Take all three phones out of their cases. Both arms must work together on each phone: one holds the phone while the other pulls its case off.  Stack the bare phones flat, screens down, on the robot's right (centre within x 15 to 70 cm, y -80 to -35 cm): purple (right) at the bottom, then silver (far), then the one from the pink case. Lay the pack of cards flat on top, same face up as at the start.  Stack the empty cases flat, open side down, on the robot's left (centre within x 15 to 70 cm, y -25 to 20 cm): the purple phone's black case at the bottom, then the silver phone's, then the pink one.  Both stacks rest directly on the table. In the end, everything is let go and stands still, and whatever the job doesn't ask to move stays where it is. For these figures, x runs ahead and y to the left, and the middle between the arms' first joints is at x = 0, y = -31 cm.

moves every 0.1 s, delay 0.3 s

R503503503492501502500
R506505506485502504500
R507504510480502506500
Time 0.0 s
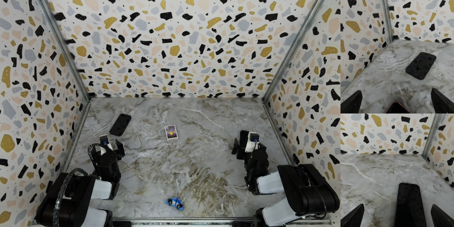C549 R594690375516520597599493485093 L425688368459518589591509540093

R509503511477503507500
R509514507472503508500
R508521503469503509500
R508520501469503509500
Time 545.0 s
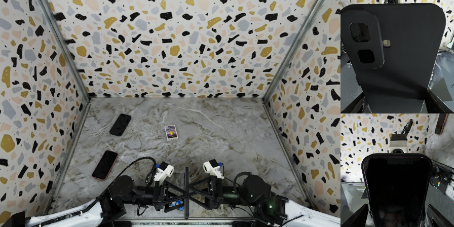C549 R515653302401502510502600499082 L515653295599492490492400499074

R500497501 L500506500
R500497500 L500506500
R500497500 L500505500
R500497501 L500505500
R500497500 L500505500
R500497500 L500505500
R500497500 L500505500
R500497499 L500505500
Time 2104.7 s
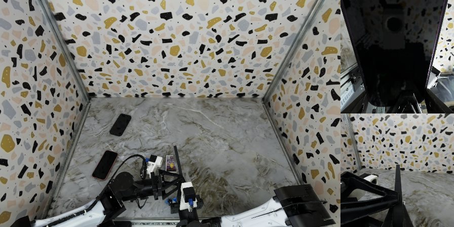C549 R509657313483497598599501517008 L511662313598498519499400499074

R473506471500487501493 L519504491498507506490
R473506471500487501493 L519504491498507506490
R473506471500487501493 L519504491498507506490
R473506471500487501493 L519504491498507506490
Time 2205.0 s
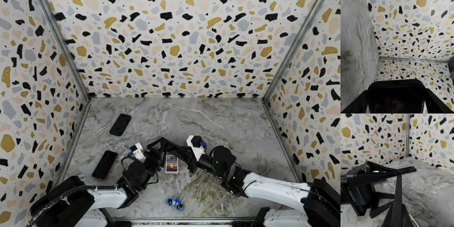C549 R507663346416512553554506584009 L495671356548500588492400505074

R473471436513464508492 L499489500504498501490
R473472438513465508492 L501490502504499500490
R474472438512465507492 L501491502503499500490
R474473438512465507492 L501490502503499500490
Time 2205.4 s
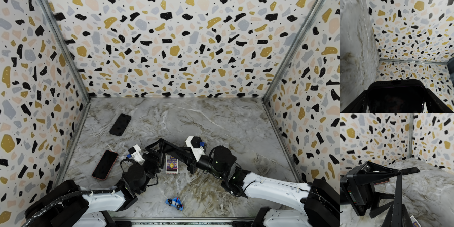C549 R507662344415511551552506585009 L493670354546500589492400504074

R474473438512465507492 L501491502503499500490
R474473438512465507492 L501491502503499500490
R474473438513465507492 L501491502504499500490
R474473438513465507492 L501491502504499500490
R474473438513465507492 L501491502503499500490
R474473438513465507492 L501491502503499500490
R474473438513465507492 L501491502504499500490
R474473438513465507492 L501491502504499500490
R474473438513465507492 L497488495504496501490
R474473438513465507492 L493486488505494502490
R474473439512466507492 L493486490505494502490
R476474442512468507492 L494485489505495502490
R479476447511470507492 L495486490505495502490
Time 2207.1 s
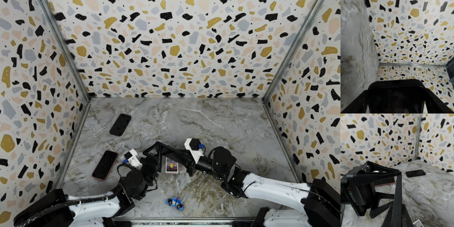C549 R504661340411509544545505589009 L490668349539499592494400502074

R485481458510476505492 L498489492504498501490
R486482459510477505492 L498489492504498501490
R487482461510478505492 L498489491504498502490
R488484463509480504492 L499490493504498501490
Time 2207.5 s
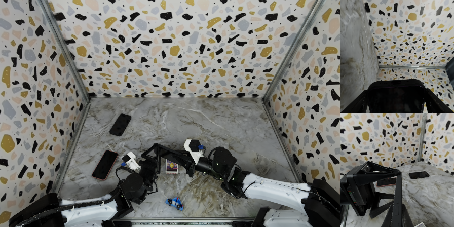C549 R503660338409507541541505591009 L488667347535499594495400501074

R489486465508481503492 L500492495503499501490
R490487467507482503492 L502493497
R490487468507482503492 L502493499
R490487468507482503492 L502494499
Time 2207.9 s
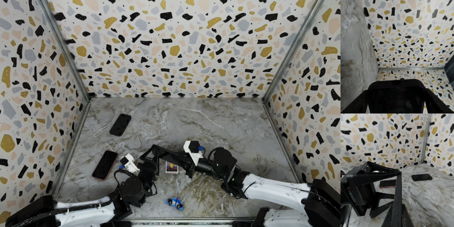C549 R502659337407505537538504593009 L487666345532497595496400499074

R491487469507482503492 L502494499
R491487468507482503492 L503494499
R490487469507482503492 L503494499
R491487469507482503492 L503494499
R491487469507482503492 L503494499
R490487469507482503492 L503494499
R491488469507482503492 L503494499
R491487469507482503492 L503494500
R491487469507482503492 L503494500
R491487469507482503492 L499492491503499501490
R491488469507482503492 L495490483504496502490
R491488469507483503492 L493489478504494502490
R493489474506485503492 L494489479504494502490
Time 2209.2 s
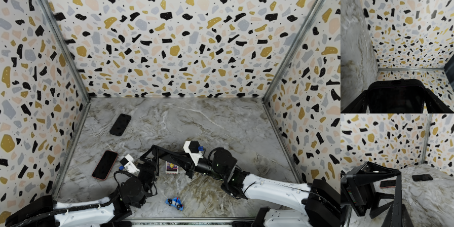C549 R502658336407505537537504593009 L487665344531497595496400498074

R495491480505488502492 L495491483503495502490
R497494486504491502492 L498493489503498501490
R498495490504494501492 L499495491502499501490
R499496492503496501492 L499496491
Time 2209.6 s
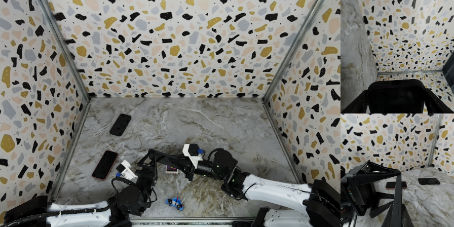C549 R500657331404503528529502596009 L484663338524495597498400495074

R499498494502497500492 L499497490502499500490
R499498496502498500492 L499497490
L498497491502499499490
L498496492501499499490
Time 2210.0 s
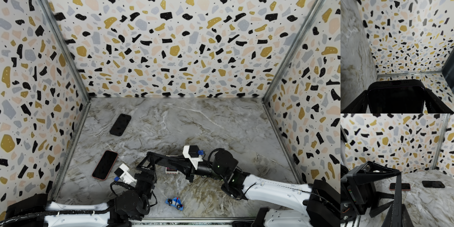C549 R499655329403501524524500597009 L483662335521494598500400494074

R501500503 L499497494
R502501505 L499497497
R502501506500503500492 L500498499
R502501507500503500492
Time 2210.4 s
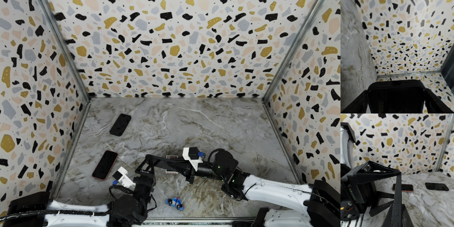C549 R499655327402501519519499598009 L483661332519493598501400492074

R502501507500503500492
R502501506500503500492
R501501506500503500492
R502502506500503500492
R501501506
R501501506
R501501506
R501502505
R501501505
R501502505
R501501505
R501502505
R501502504
R501501504
R501501504
R501502504
R500502502
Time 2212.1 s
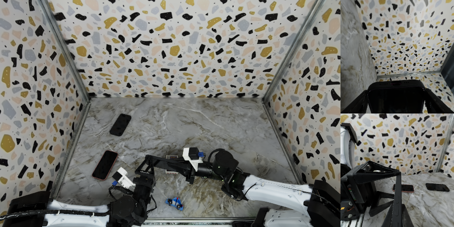C549 R499655326402500519519499598009 L482661332519492598501400492074

R500502502
R501501502
R501501503
R501501502
R501501502
R501501502
R501501502
R500502501
R500501501
hold
L501500499500500499514
L501500499500500499514
R500502500 L500500500500499500510
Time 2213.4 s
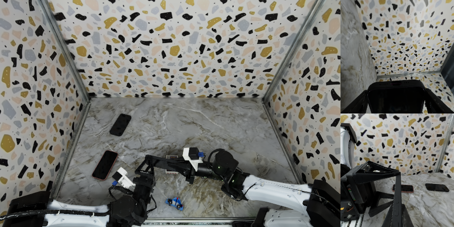C549 R499655327402500519519499598009 L482661332519492598501400492074

R500502500 L495504502500496504500
R500502500 L494505502499495505500
R500502500 L493504502499495505500
R500502500 L493504502499495504500
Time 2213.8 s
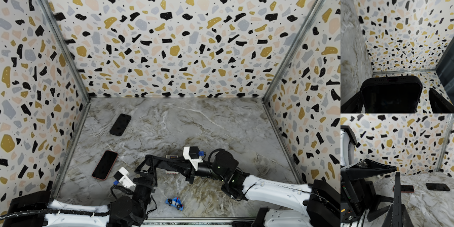C549 R499654327402499520520501598009 L484659331523490597494401491086

R500502500 L495505502500496505500
R500502500 L497504502500497504500
R500502500 L498502501
R500502500
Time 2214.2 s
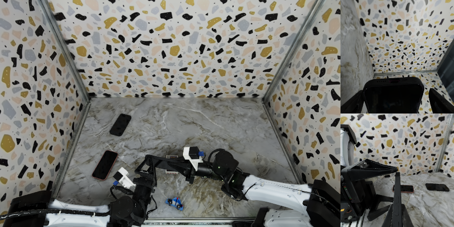C549 R499654327402499520520500598009 L483660331521491597497400492086

hold
hold
hold
hold
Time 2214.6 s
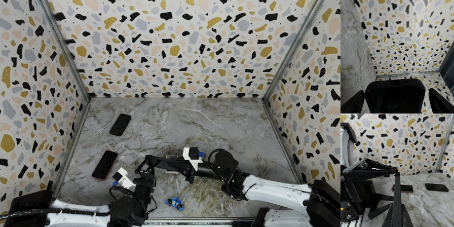C549 R499655327402500520520499598009 L483660332519492598500400492086

hold
hold
L500501500
L500502500499501501500
